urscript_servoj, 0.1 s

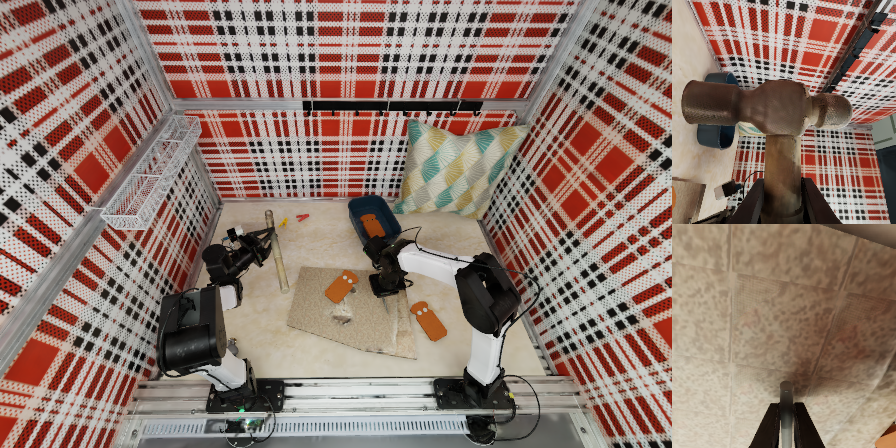R joints 36 111 75 -53 -1 24, 284 -93 36, 0 3 -100, 20 -98 -3, 8. L joints 14 90 31 61 53 -95, 394 258 222, 76 -65 2, 4 7 100, 21. Camera -123 75 884, 64 -1 -76, -1 -100 1
servoj([0.6347, 1.9384, 1.3122, -0.9253, -0.0155, 0.4247]) # right
rq_move(232) # right
servoj([0.2369, 1.5777, 0.5383, 1.0629, 0.9324, -1.6603]) # left
rq_move(193) # left

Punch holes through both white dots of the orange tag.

servoj([0.5997, 1.6569, 1.1986, -0.6623, -0.1739, 0.1849]) # right
rq_move(255) # right
rq_move(255) # left
